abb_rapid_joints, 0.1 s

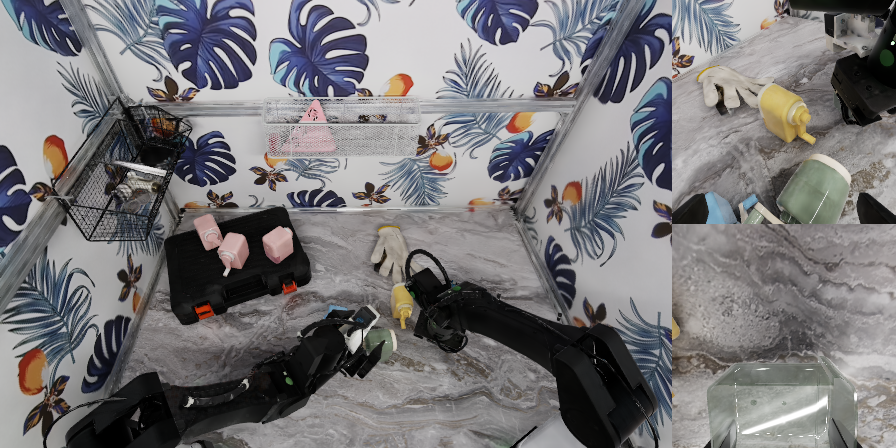R joints 30 92 58 -48 14 54, 280 -193 57, 22 -14 -97, -44 -90 3, 54. L joints -57 80 33 25 -11 4, 256 -14 147, 67 -64 -39, -72 -67 -14, 86. Camera -96 56 872, 67 -1 -74, -2 -100 0
T_ROB_R: MoveAbsJ [29.7,92.1,58.0,-48.0,13.6,54.0], vmax, fine, tool0;
T_ROB_R: g_MoveTo 53.6;
T_ROB_L: MoveAbsJ [-56.8,80.4,32.9,25.1,-11.3,4.3], vmax, fine, tool0;
T_ROB_L: g_MoveTo 85.9;

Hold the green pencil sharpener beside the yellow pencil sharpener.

T_ROB_R: MoveAbsJ [29.6,94.5,53.3,-41.6,15.5,57.9], vmax, fine, tool0;
T_ROB_R: g_MoveTo 12.5;
T_ROB_L: MoveAbsJ [-48.5,81.2,37.8,12.4,10.8,14.0], vmax, fine, tool0;
T_ROB_L: g_MoveTo 85.1;
